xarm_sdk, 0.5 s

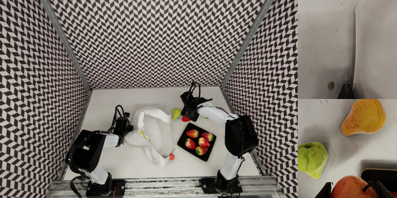R 389 -196 93, 33 -14 -93, -52 -85 -6, 55. L 358 210 24, 69 -16 -70, -22 -98 1, 2. Camera -108 65 889, 63 0 -77, -2 -100 -2
right.set_servo_cartesian([389.2, -196.4, 93.2, -176.2, -20.7, -33.0])
right.set_gripper_position(513)
left.set_servo_cartesian([357.8, 209.8, 24.0, 179.2, -45.2, -12.0])
left.set_gripper_position(17)

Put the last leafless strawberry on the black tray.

right.set_servo_cartesian([357.1, -226.6, 68.5, -172.5, -24.4, -36.1])
right.set_gripper_position(136)
left.set_servo_cartesian([357.7, 209.9, 23.8, 179.3, -45.2, -12.1])
left.set_gripper_position(0)
